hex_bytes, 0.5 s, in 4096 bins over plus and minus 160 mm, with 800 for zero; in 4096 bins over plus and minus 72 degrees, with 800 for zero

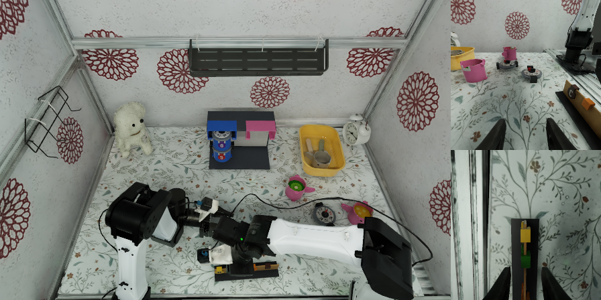R 18 817 245, -26 97 -1, -8 -1 100, 36. L 11 811 376, 99 7 -8, -8 -1 -100, 41. Camera 897, 0 77 64, 100 0 0

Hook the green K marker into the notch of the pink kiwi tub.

7B17E38998127E080CA03800800800800800800905
